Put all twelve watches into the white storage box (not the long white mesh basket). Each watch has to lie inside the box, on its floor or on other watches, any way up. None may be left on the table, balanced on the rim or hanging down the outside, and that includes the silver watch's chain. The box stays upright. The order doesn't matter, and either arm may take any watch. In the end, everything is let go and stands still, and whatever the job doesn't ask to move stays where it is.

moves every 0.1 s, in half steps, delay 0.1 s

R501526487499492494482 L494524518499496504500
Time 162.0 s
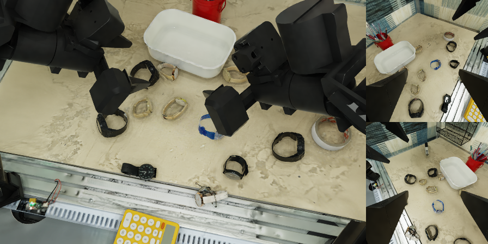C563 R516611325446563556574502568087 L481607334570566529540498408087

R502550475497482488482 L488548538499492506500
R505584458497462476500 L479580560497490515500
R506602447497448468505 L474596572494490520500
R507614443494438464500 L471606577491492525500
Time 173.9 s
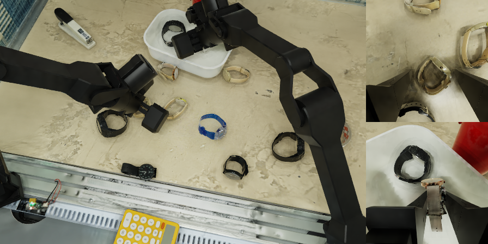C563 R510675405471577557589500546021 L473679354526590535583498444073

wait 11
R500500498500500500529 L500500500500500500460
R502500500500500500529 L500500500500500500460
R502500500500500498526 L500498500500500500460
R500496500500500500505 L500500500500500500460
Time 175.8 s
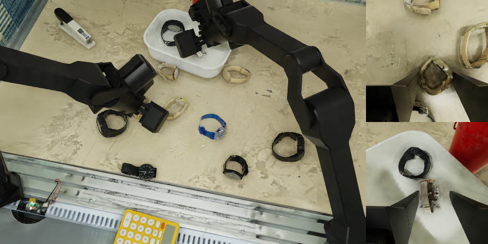C563 R512668401471577556589501545050 L473678354526590535583498444046

R569450390487516497500 L522440534501502498490
R574462386487518497500 L535434552501508496490
R578476383485520497500 L547432569504516491490
R580484383483522498500 L552442574504522489490
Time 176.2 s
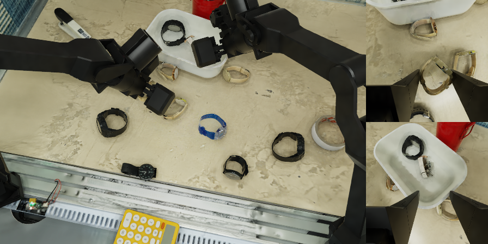C563 R525657379478582553594503535050 L479667362529589535581497441046

R579490381483526498500 L555450579507528488490
R579494381483528496500 L556456581509532488490
R581500381483528496500 L558462583511534487490
R581504381483528496500 L561466584511534487490
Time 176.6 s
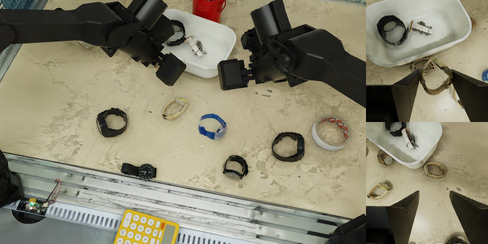C563 R541655355489588546598504517050 L490658378543584532567494426046

R583510382485530495500 L561472586514532489490
R581514382486530495500 L561480584514530489490
R580518385489530496500 L555490579512524489490
R579520389489530496500 L552498574510520491490
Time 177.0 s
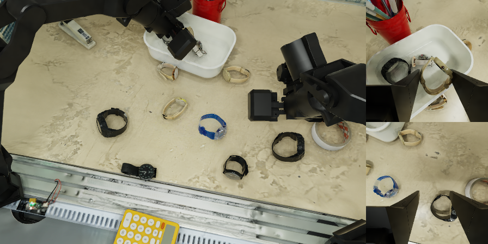C563 R557656331500592539600502497050 L503654395557578528550495413046

R562522416491526498500 L537508555509512494490
R546520440496520499500 L527510537505508497490
R524512470498510499500 L514508517
R508502490 L504500507
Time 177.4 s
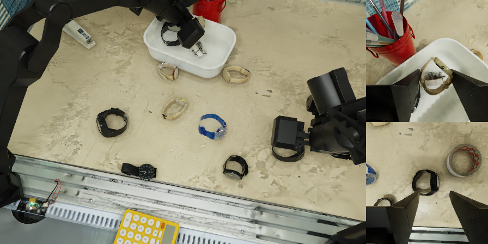C563 R568659316507594534598500481050 L510656405562574526542497409046

hold
hold
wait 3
R505526513500494500500 L502520500
R508554527502490500500 L504536501
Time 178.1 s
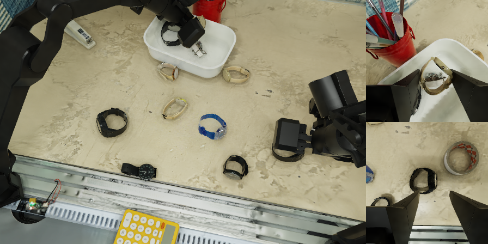C563 R569660316508594533598499480050 L510657406562574526542497409046

R510572533502494500500 L500548502
R505572530 L499548502
R503556524 L500538500
R502540516 L500528500
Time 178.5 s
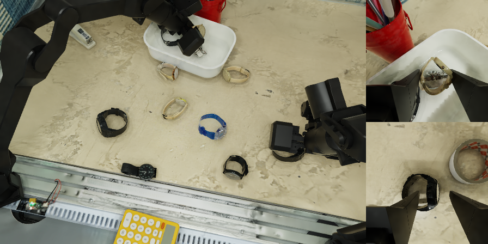C563 R570673322506594535599500483050 L510665406562574526542497409046

R499520506 L500514500
R500508502
hold
hold
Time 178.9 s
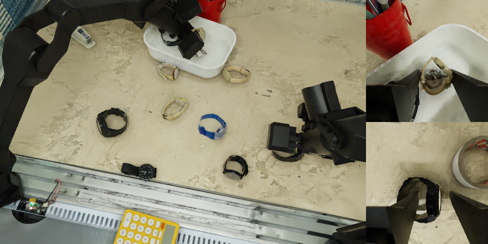C563 R570677323506594535599499483050 L510667406562574526542497409046

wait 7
R500498498500502500460 L500500498500500500522
R500498500500502500460 L500498500500500500522
R500500500500502500465 L498498500500500500521
R500498500500500500480
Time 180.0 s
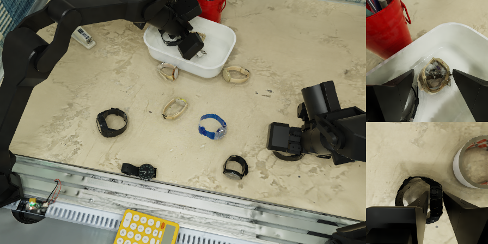C563 R570676323506594534599500483020 L510668406562574526542497409066

R494478508500498500481 L490476484
R488458517500496500481 L481456470
R466442547502484501490 L463448431499502502500
R448440570503472503490 L452456398497504505500
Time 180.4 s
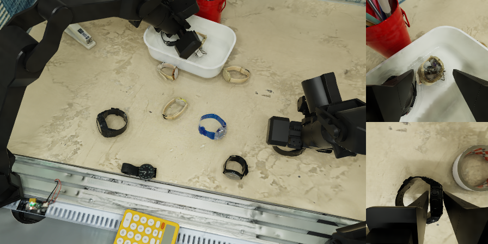C563 R568671326506594535599500485019 L507662401562575526541497409066

R436446585505462503490 L444474382496506507500
R433452590507458503490 L445482377496506507500
R431460592509456504490 L444492375494508510500
R432464594509456504490 L446496375494508512500
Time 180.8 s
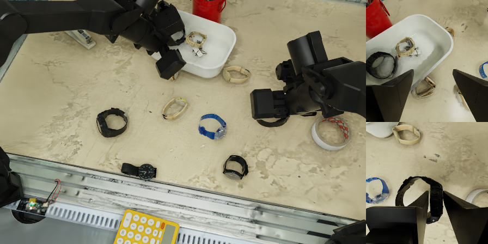C563 R556661343494592538599502511019 L496656378559578521537496407066

R432470594509456504490 L446502375495510514500
R430472594511456504490 L448504374495512514500
R430476594513456503490 L448508373497514513500
R430476594514458505490 L448512373497516513500
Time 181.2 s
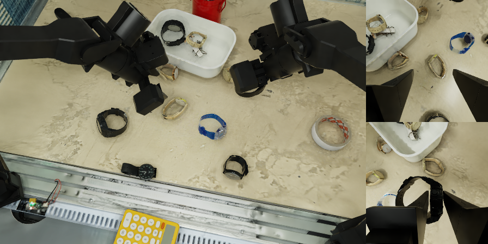C563 R543656362479589540591503541019 L486656353553584514530496405066

R430480594514460505490 L452516372497520513500
R430482594513464503490 L452518374498524511500
R433486592513470501490 L454520375500528510500
R436490587511474502490 L458524380500532508500
